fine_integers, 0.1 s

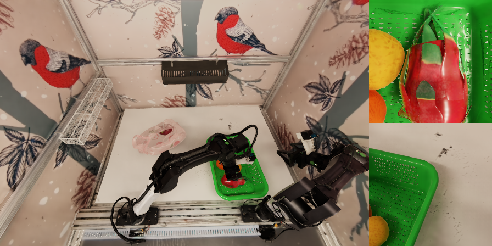R 215 -398 269, 74 40 -54, 42 -90 -10, 92. L 172 -170 145, -10 -37 -92, -99 -6 14, 90. Camera -110 65 880, 63 0 -78, -2 -100 -2
21490,-39769,26894,-24820,-4875,-13139,9228,17176,-16973,14477,20500,-18783,2485,8999

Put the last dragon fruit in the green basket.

21495,-39766,26900,-24809,-4873,-13152,9322,19901,-12581,15565,20727,-19002,2469,9066
